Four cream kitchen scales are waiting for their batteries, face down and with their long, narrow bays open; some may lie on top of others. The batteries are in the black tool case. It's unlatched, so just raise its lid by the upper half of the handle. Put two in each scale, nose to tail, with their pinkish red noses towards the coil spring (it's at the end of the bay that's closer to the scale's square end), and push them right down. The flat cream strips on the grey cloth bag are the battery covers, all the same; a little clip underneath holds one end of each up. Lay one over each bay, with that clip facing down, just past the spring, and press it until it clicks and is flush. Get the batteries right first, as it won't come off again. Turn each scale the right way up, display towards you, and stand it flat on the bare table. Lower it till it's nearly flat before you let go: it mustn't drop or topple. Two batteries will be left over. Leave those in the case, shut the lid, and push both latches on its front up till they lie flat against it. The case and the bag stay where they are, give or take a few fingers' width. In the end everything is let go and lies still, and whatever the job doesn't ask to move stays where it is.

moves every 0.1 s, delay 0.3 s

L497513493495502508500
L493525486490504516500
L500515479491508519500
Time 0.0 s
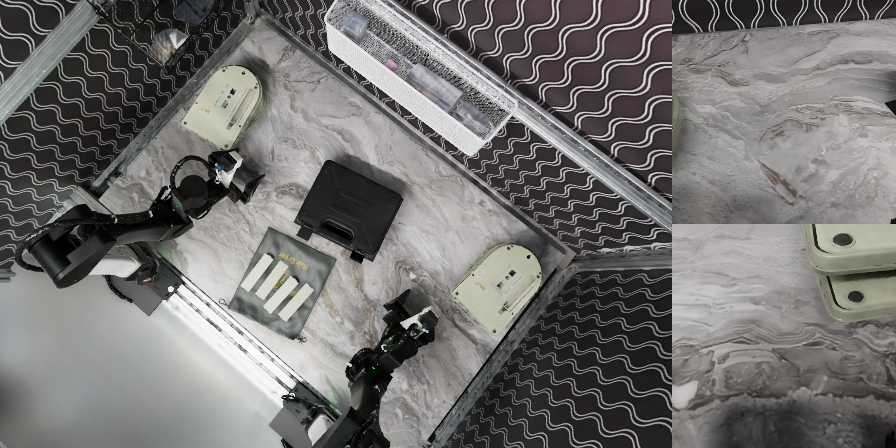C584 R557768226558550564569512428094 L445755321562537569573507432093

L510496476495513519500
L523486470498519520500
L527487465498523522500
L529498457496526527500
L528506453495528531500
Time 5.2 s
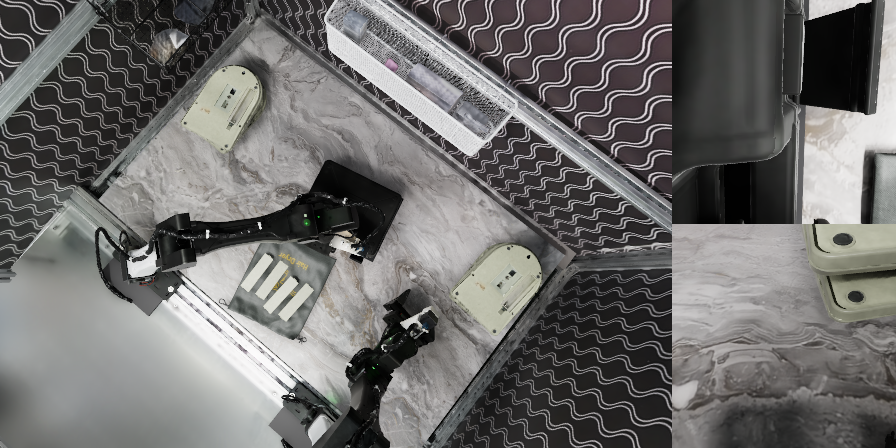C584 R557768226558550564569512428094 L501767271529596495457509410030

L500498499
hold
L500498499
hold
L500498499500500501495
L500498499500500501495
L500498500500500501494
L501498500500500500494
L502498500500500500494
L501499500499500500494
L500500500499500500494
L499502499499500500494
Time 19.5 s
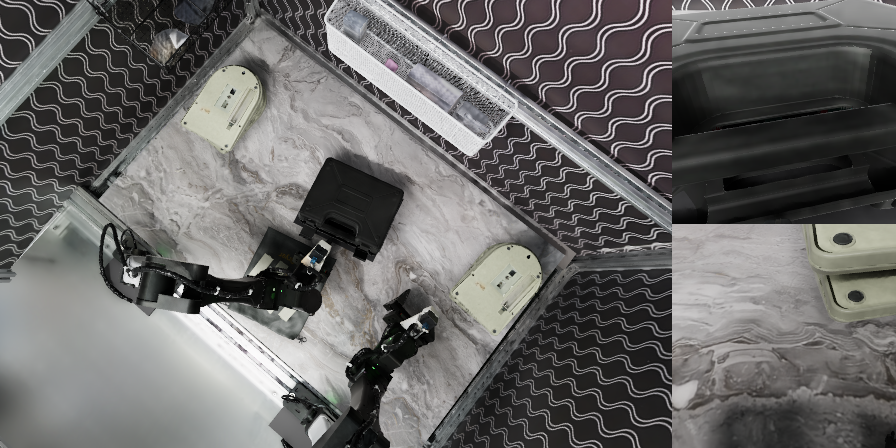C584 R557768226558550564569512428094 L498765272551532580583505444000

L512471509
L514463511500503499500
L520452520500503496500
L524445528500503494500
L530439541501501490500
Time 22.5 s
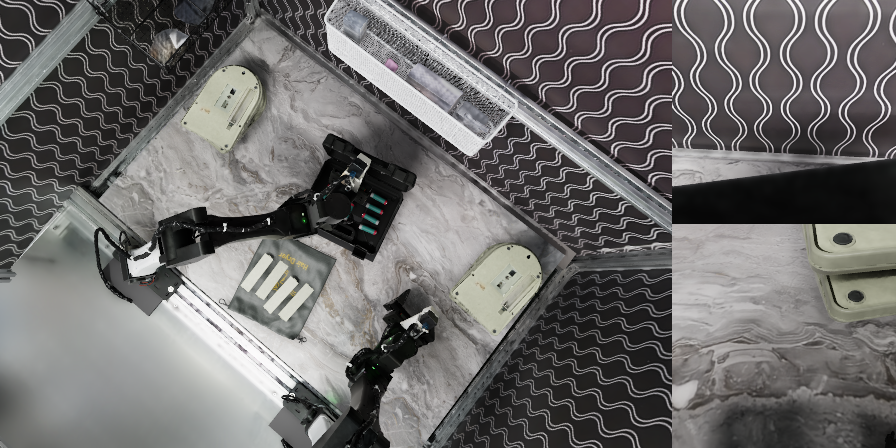C584 R557768226558550564569512428094 L521738320553520583584504446000

L500495499
L500496499
L500496499
L500497499
L500497499
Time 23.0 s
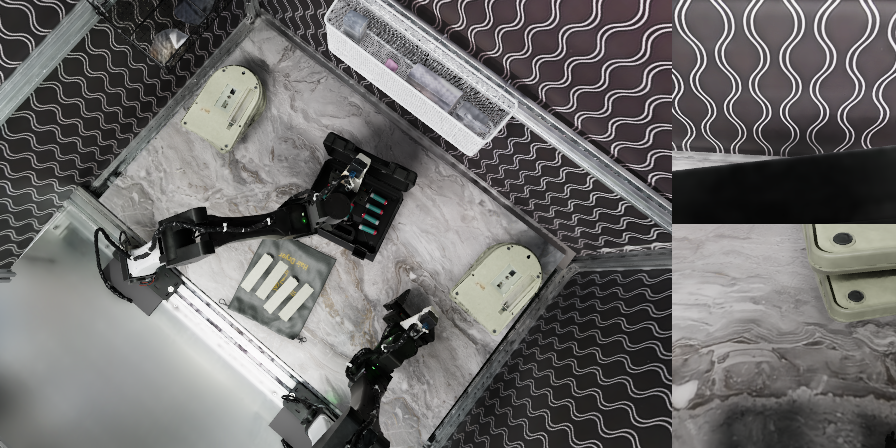C584 R557768226558550564569512428094 L521737320553519583584504446000

L500497499
L500497499
L500497499
L500497499
L500497499
L500497499
L500497499
L495495493500498498500
L490493486500497497500
L487501470499502500500
L486509453498507505500
L483524448495518515500
L481541451493526525500
L471556464491535534506
L463563474490540541506
L455566479488544545507
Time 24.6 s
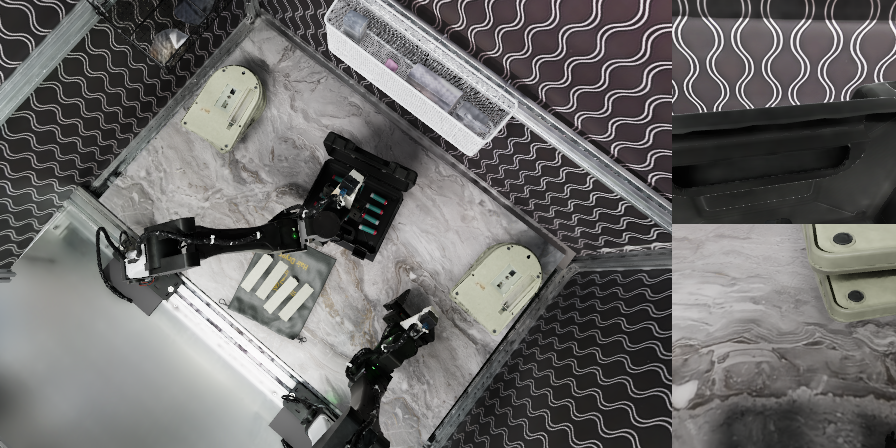C584 R557768226558550564569512428094 L518732307559517579580502440000

L450566478487546546506
L446568471485548547507
L441571465483549548506
L438569462481549548508
L436559462480548545505
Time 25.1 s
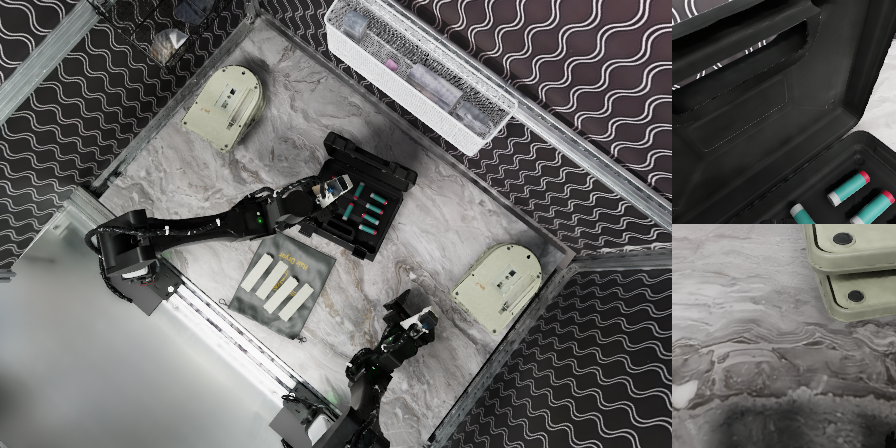C584 R557768226558550564569512428094 L507737303576543549545520413005

L447545470483545537507
L455542476485542533505
L465555479486534528507
L469564480487527525505
L471567472485519522505
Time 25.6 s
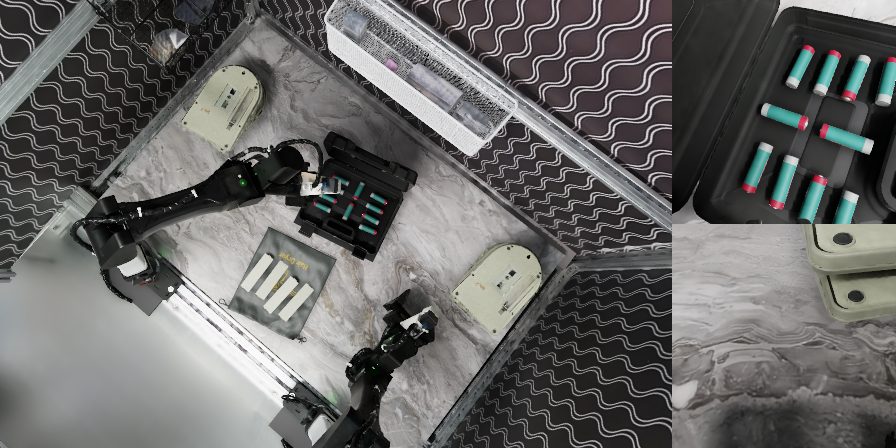C584 R557768226558550564569512428094 L495743302567573511490523403016

L475562469484512520500
L478548471485507516500
L480537474486505513500
L480531477487503512500
L480530478487503512500
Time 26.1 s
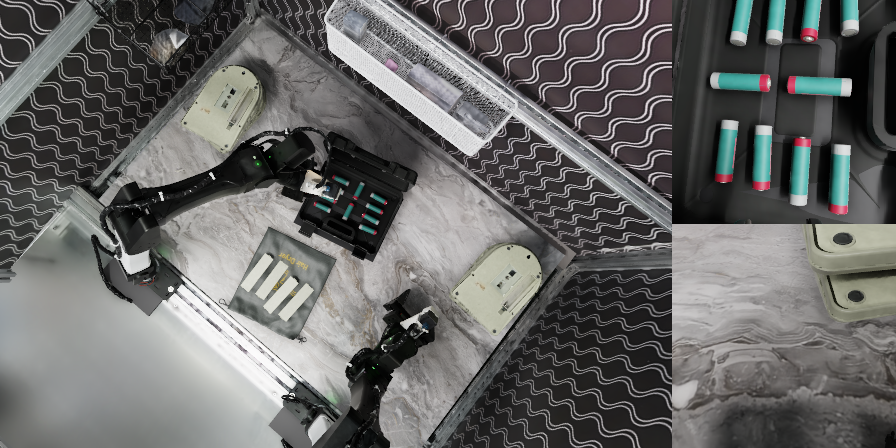C584 R557768226558550564569512428094 L492754302555583495464518408024

L480530478487502512500
L480530478487502512500
L481528480488502511500
L482523483490501510500
L485516487493501508500
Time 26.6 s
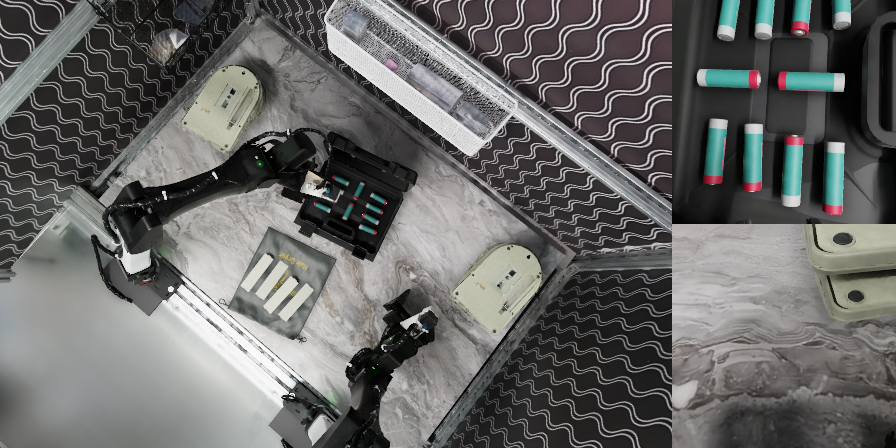C584 R557768226558550564569512428094 L492756301555584493463517409024

L489509492496500505500
L494504496498500503500
L497502498
hold
hold
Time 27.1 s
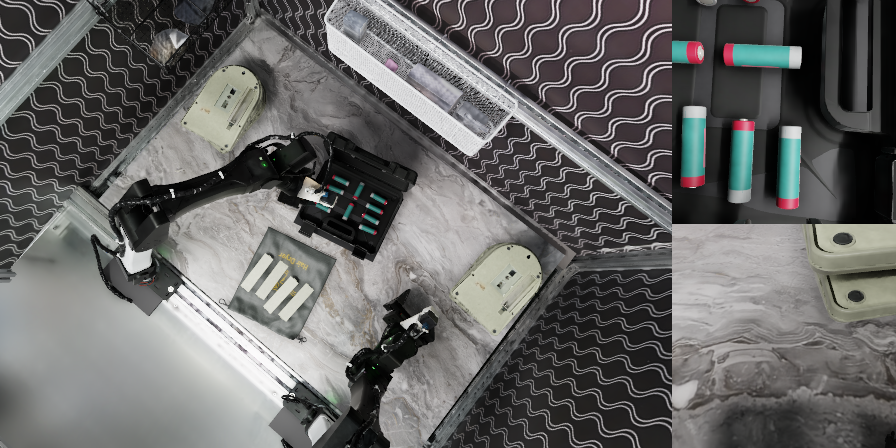C584 R557768226558550564569512428094 L487763296547587484460504408024

L502499501
L502499501
L501499501
L501499501
L501499501
L501499501
L501499501
L501499501
L508505499501502499500
L515512498501503498500
L518517497501504498500
L518517498501503498500
L516512500502502497500
L516507502502501496500
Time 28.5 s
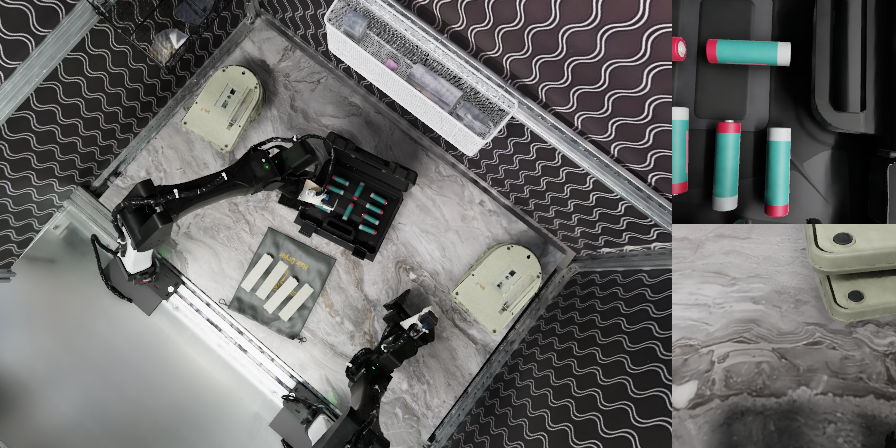C584 R557768226558550564569512428094 L488766294545588482459502409024

L514508501502501497500
L511511500
L508508500
L506503502
L504500503
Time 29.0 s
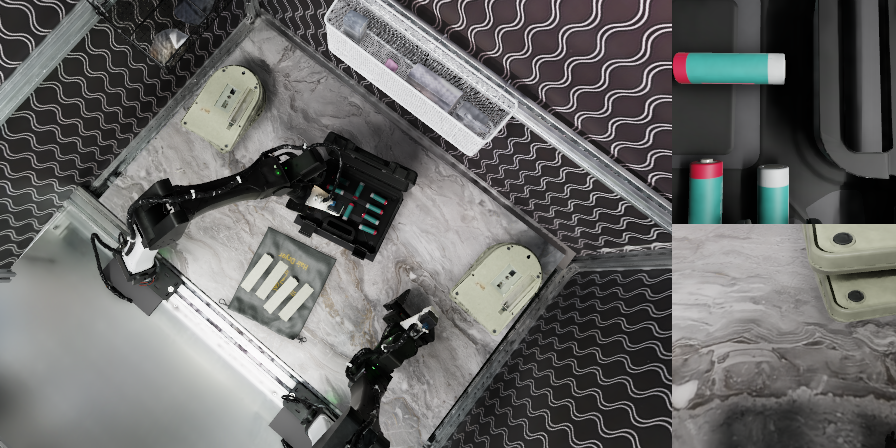C584 R557768226558550564569512428094 L491773292544588481456503410024

L502500503
L501501503
L501501502
L501501502500499501494
L500501502500499501494
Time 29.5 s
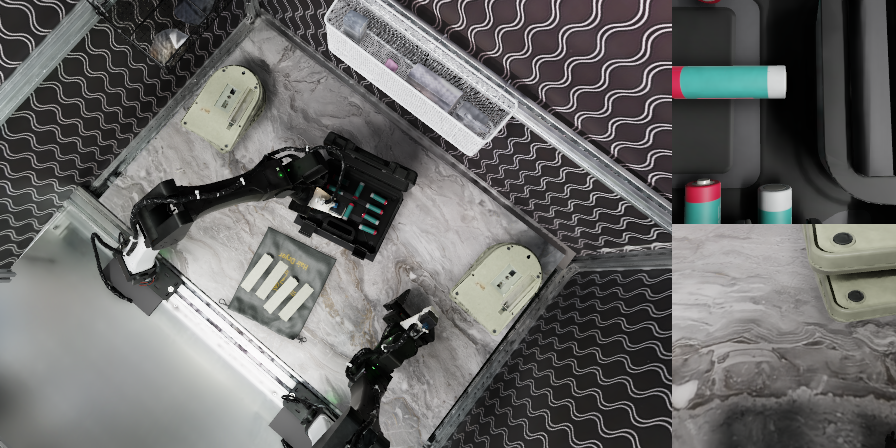C584 R557768226558550564569512428094 L493774292546587481455504411024

L500501502500499501488
L500498502500500500490
L501497502500500500492
L501497501500500500492
L500498500500500500495
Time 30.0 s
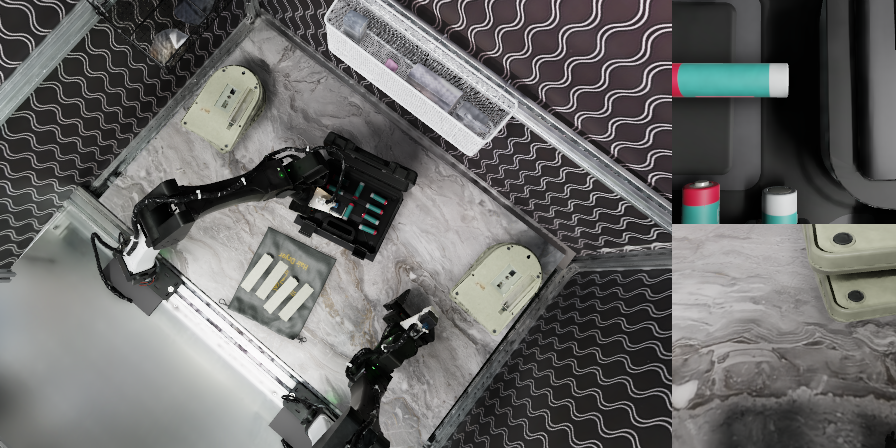C584 R557768226558550564569512428094 L493775292545587481456503410015

L499500500500500500495
L498501500500500501504
hold
hold
hold
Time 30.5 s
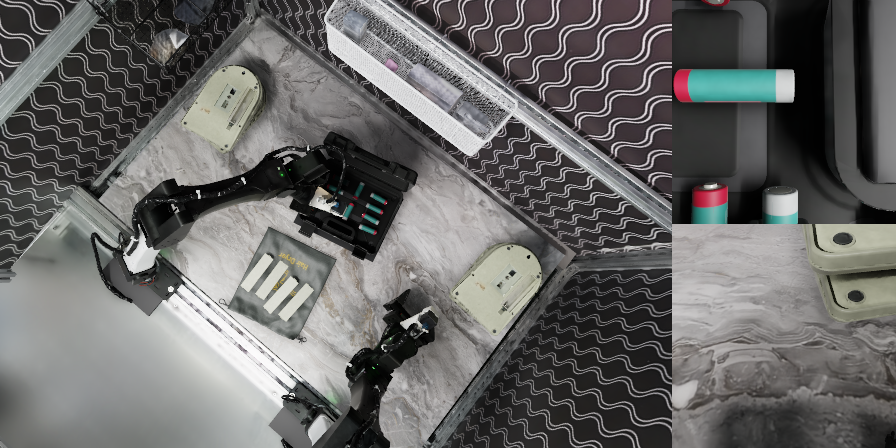C584 R557768226558550564569512428094 L494774292546587481456504410013

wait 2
L501492500501500498500
L503485501502500496500
L505472503503500493500
L508459504505499490500
L506440503506497487500
L505425501507495485500
L491421516507484485500
L479425531506475485500
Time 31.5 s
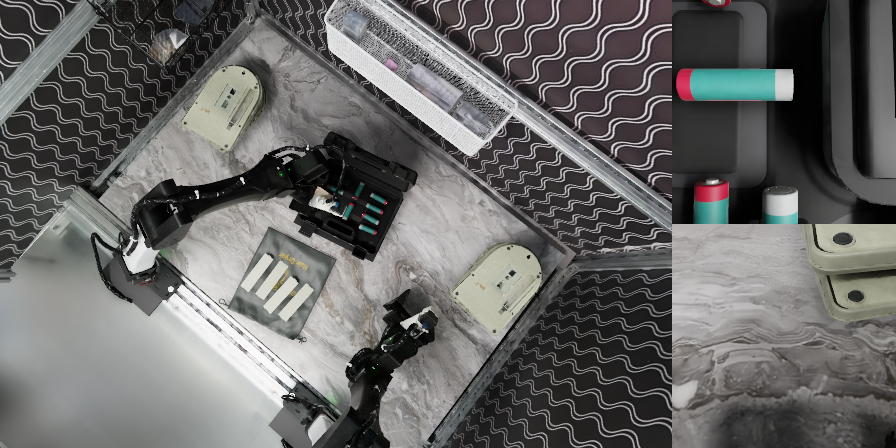C584 R557768226558550564569512428094 L493773292546587482456504410013

L458451543502465490500
L444471554499458493500
L438487562497454495500
L440491564497453495500
L448489568498453494500
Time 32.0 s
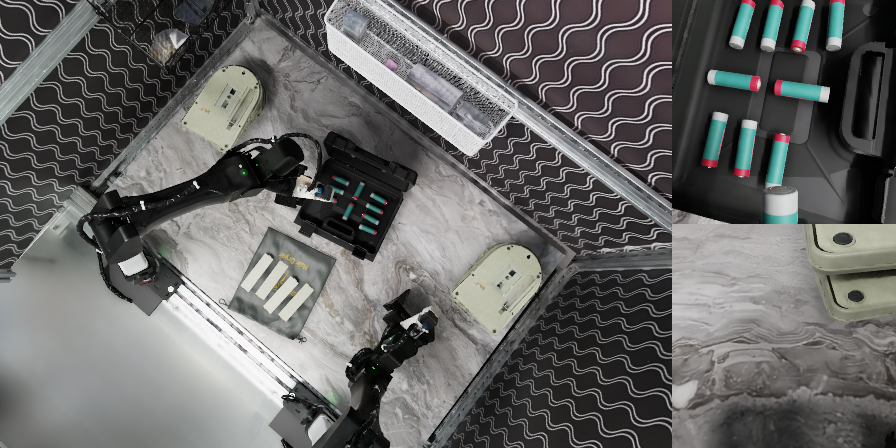C584 R557768226558550564569512428094 L486748300559580500480515403013

L451486572499452493500
L453485573500452493500
L451487573500452494500
L454487572501454493500
L458485574502457493500
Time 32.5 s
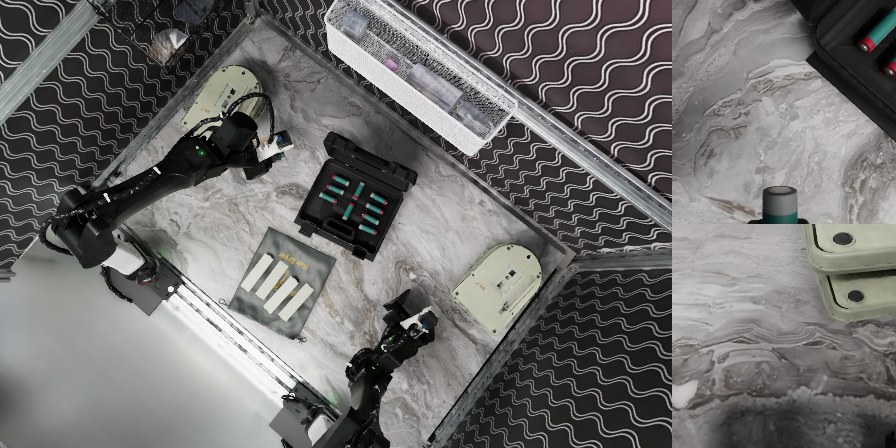C584 R557768226558550564569512428094 L464750322551582525532509406013

L467490569503464493500
L472495562504470494500
L478502544503479496500
L483505532503486497500
L491500521504492498500
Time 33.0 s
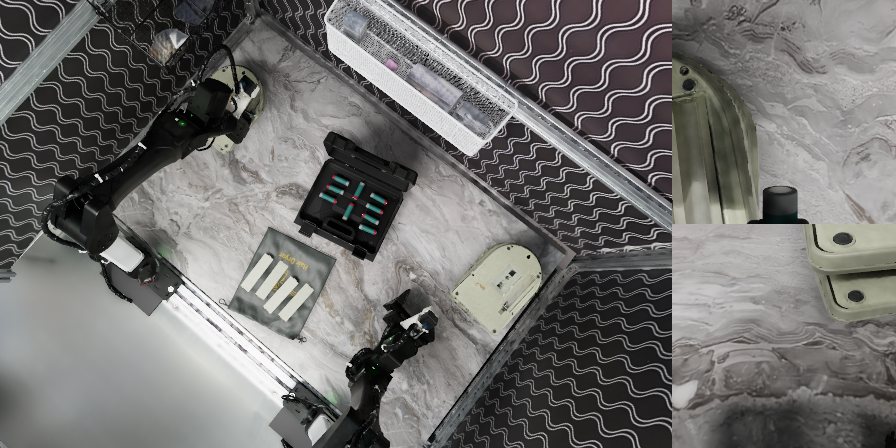C584 R557768226558550564569512428094 L445748349534581547577505436013

L496494515505495498500
L500490512505497497500
L500489511505497497500
L500489511505497498500
L500489511505498498500
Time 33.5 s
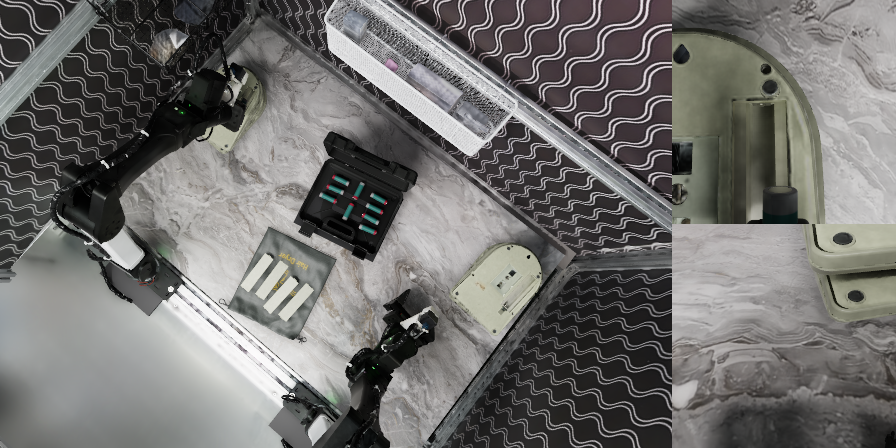C584 R557768226558550564569512428094 L438753358526583550587503450013

L500490510505498498500
L500493507504499498500
L499495504
L500497501
hold
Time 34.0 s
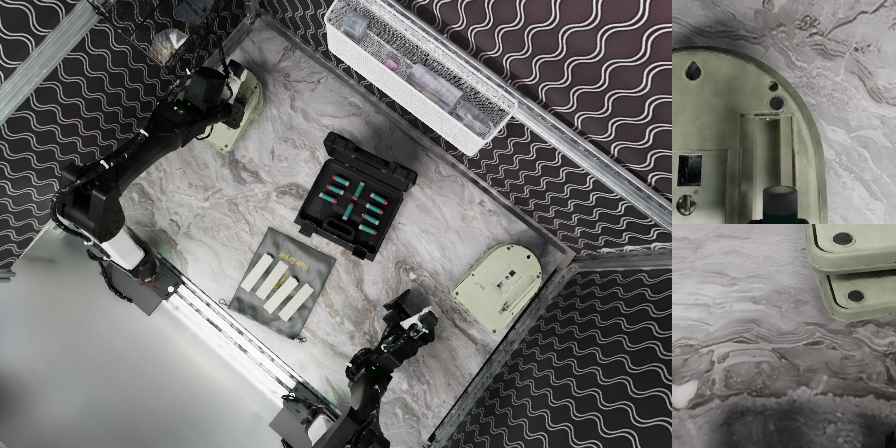C584 R557768226558550564569512428094 L438751361526580553587503452013

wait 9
L501503505
L503507511
L506510517500499500500
L508513523
L508516521
L505518517
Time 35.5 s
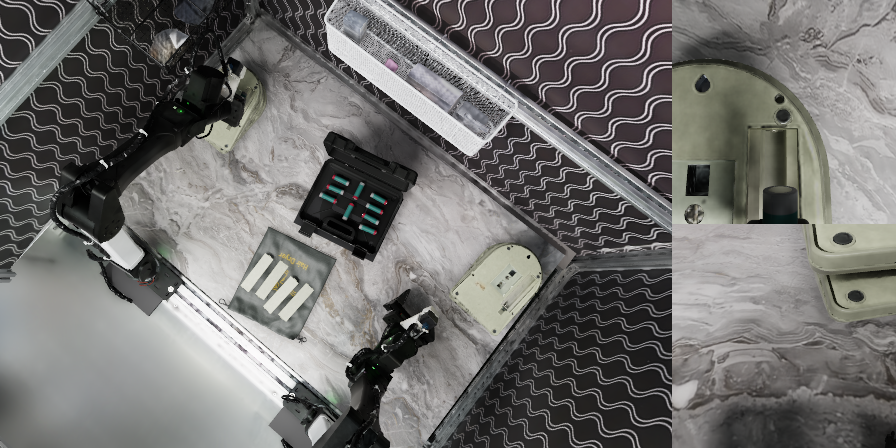C584 R557768226558550564569512428094 L438751362527579555588503452013

L503518511
L502518508
L502514507
L501514505
L500516503
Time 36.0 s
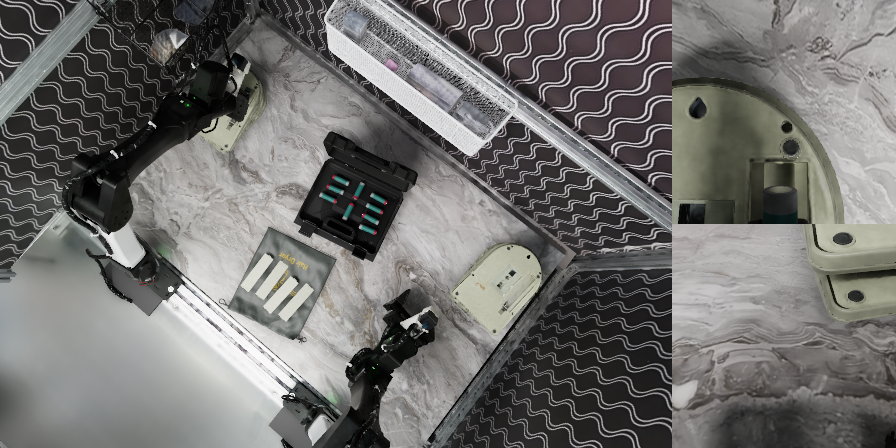C584 R557768226558550564569512428094 L440754367526579555588504453013

L499517502497500502500
L499517501497500502500
L499517501497500502500
L499514501497500502500
L500507501
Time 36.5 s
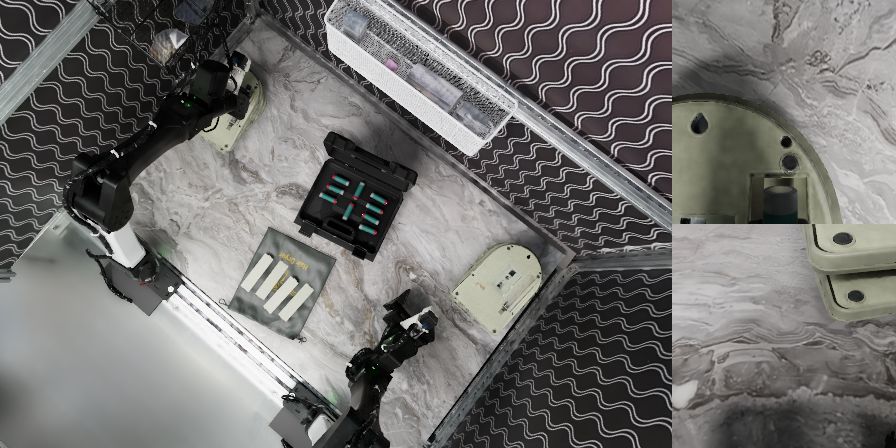C584 R557768226558550564569512428094 L441754368527578557588503453013

hold
L501498501
L501498501
L500498501
hold
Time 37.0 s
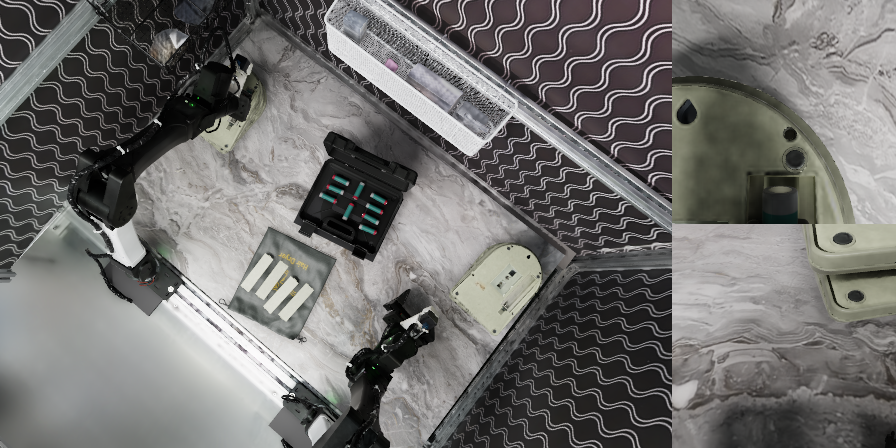C584 R557768226558550564569512428094 L440758368526580555588504453013

hold
hold
hold
hold
hold
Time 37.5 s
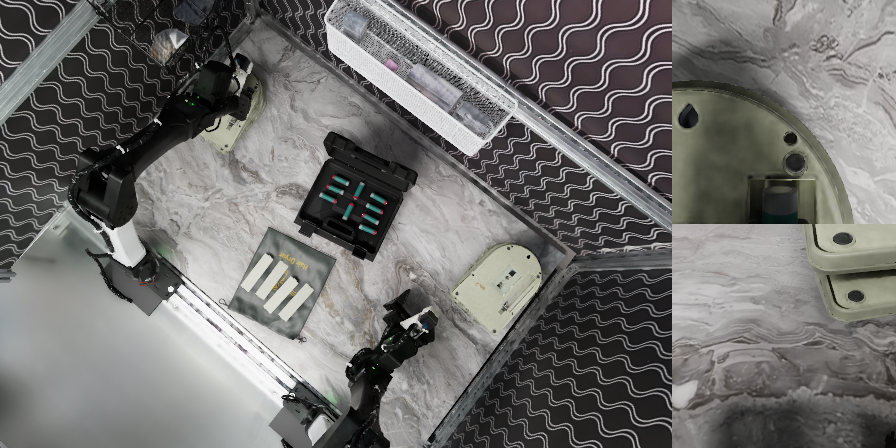C584 R557768226558550564569512428094 L440758368526580554588504453013

hold
L501499500501500499514
L501499500501500499509
L501499500501500500505
hold
hold
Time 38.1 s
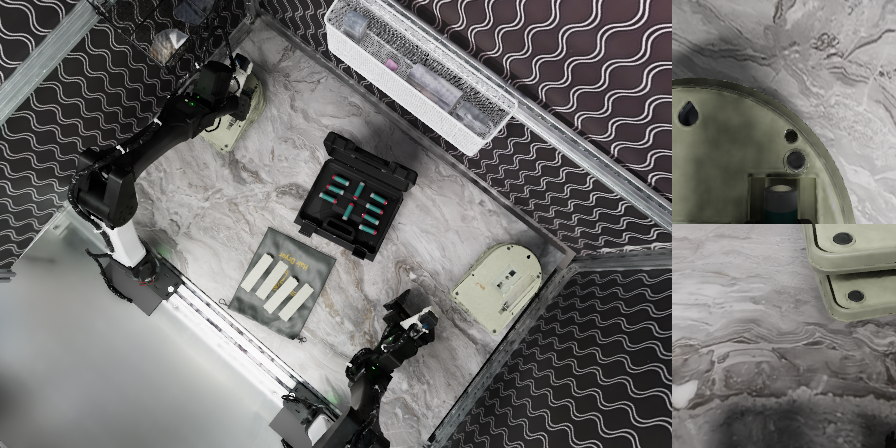C584 R557768226558550564569512428094 L440758368526580554588503453019

hold
L499494498
L498489496
L493482488
L489476479500500500500
L487472475
L488472476
L492482482
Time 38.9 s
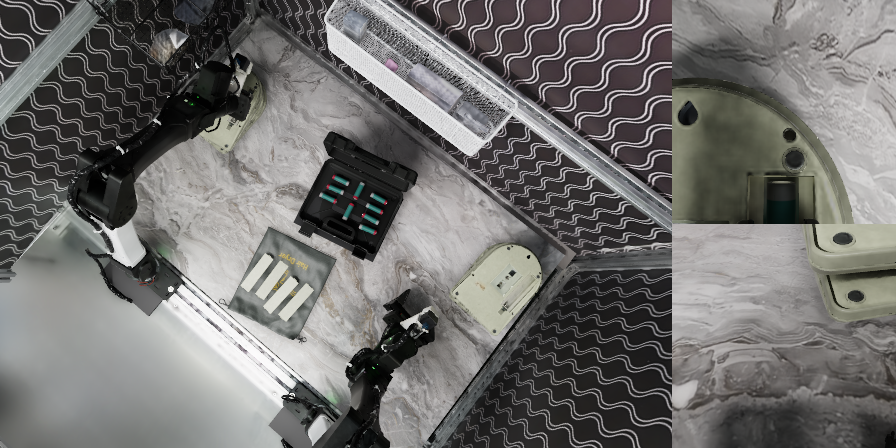C584 R557768226558550564569512428094 L440757368526580554588504453022

L494494486
L495502488497501501500
L496503489497501501500
L496502490
L498498492
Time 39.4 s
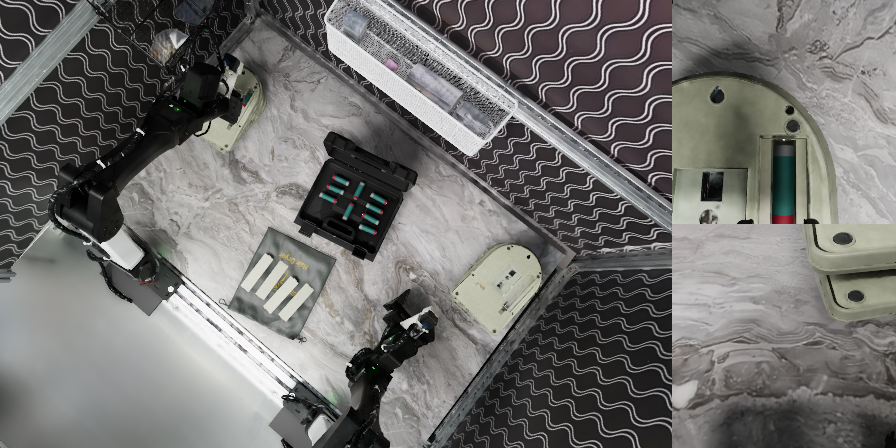C584 R557768226558550564569512428094 L437748364527578557588504453022

L498497493
L499496495
L500498497
hold
L501502499
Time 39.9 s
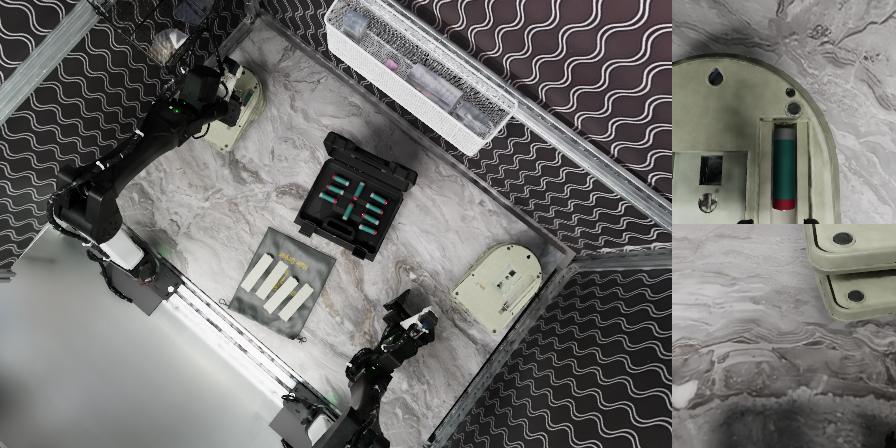C584 R557768226558550564569512428094 L436750361526580555588504453022

L501502500
L501502500
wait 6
L509497493500506500500
L517493485501513498500
L530492465501523498500
L540489448502530497500
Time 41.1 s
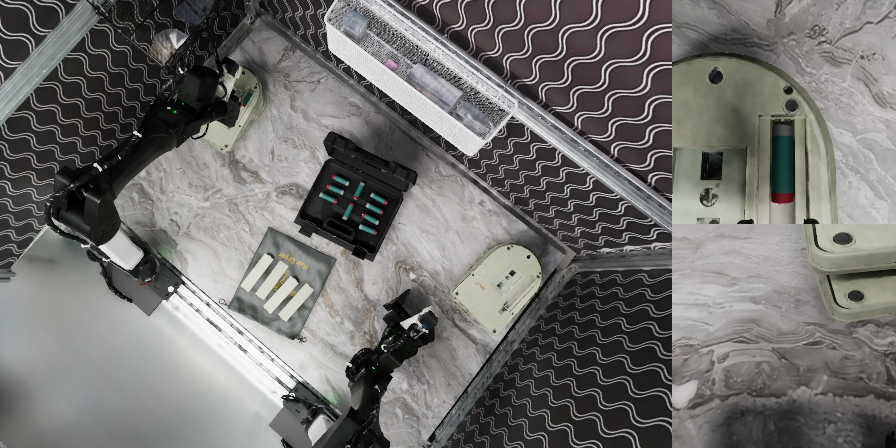C584 R557768226558550564569512428094 L436749361526580555588503452022

L550487435503537495500
L553486430504540494500
L552489431503540494500
L551492430503540494500
L551493430502541495500
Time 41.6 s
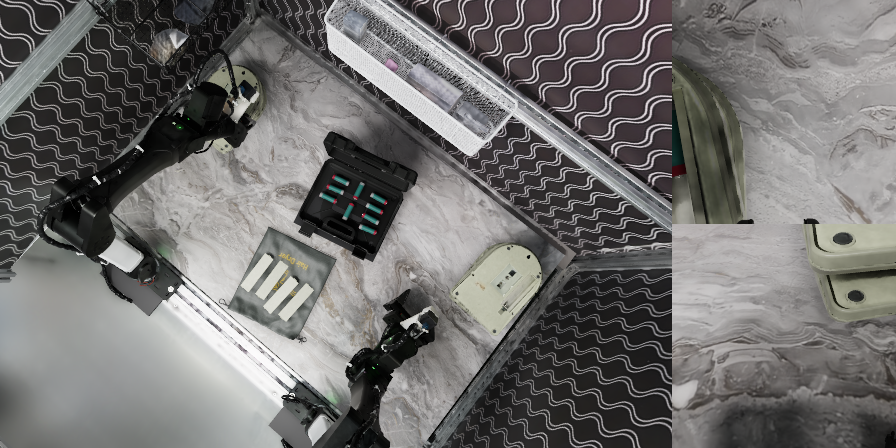C584 R557768226558550564569512428094 L445749347539580545573502432022

L549494428501542495500
L552495433500542496500
L554498438498542497500
L563499449498542497500
L566502455497541498500
